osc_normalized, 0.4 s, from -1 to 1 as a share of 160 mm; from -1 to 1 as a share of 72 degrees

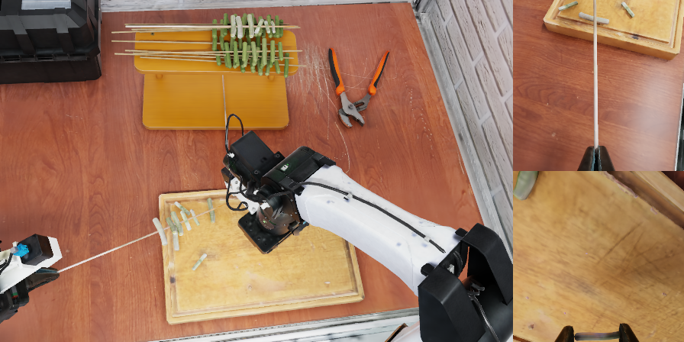R 230 -117 76, 1 1 -100, 62 -78 0, 30. L 161 227 104, 27 -65 -71, -92 -38 0, 1. Camera -4 -5 872, 40 -11 -91, -5 -99 10

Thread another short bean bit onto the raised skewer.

[0.200, 0.157, 0.077, -0.001, 0.003, 0.415, 0.38, 0.000, 0.000, 0.000, 0.000, 0.000, 0.000, 1.00]
